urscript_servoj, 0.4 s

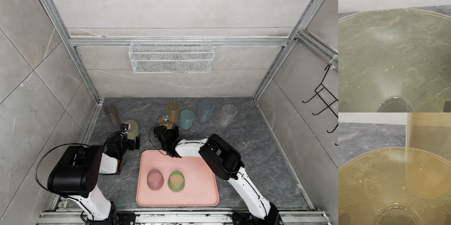R joints 50 142 90 20 42 22, 476 81 39, 92 5 -39, 6 -100 1, 92. L joints 0 101 22 54 10 5, 401 274 68, 89 -18 -41, -19 -98 1, 92. Camera -46 64 800, 64 0 -77, 0 -100 0
servoj([0.8693, 2.4702, 1.5780, 0.3427, 0.7315, 0.3758]) # right
rq_move(0) # right
servoj([-0.0072, 1.7599, 0.3897, 0.9415, 0.1818, 0.0850]) # left
rq_move(1) # left

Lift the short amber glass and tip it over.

servoj([0.8683, 2.4705, 1.5787, 0.3513, 0.7193, 0.3582]) # right
rq_move(12) # right
servoj([-0.0099, 1.7601, 0.3953, 0.9613, 0.1801, 0.0833]) # left
